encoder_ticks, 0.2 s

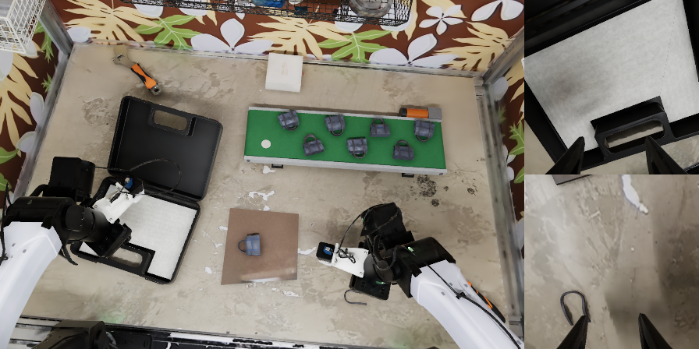R joints 21 75 40 -49 -6 -56, 190 -206 50, 4 14 -99, 97 -23 1, 47. L joints 3 73 46 -54 7 36, 225 298 88, 14 -11 -98, -56 -83 1, 55. Camera 62 -3 875, 37 2 -93, 8 -100 1
2290,2906,2501,1495,1977,1416,47,2079,2874,2573,1432,2124,2454,55

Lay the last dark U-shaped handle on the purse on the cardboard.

2305,2836,2440,1467,1965,1338,46,2081,2863,2572,1429,2127,2461,54
